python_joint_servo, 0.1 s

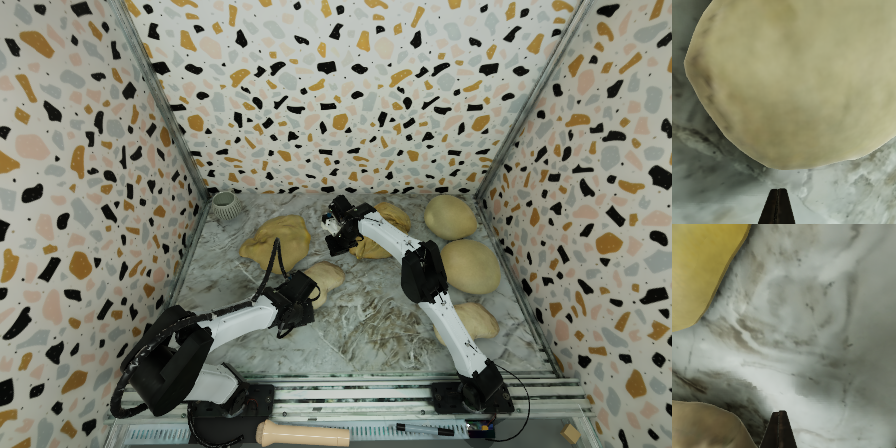R joints 34 151 137 -61 -16 7, 441 52 31, 6 37 -93, 50 -81 -29, 0. L joints -38 80 35 -26 -3 -47, 215 144 29, 28 -17 -94, 13 -97 21, 0. Camera -127 62 878, 64 -2 -77, -1 -100 2
right.servo_j([0.597, 2.628, 2.399, -1.068, -0.273, 0.121])
right.gripper.move(0.000)
left.servo_j([-0.659, 1.394, 0.613, -0.459, -0.046, -0.820])
left.gripper.move(0.000)

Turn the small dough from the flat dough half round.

right.servo_j([0.599, 2.630, 2.384, -1.106, -0.294, 0.120])
left.servo_j([-0.655, 1.404, 0.615, -0.473, -0.053, -0.831])
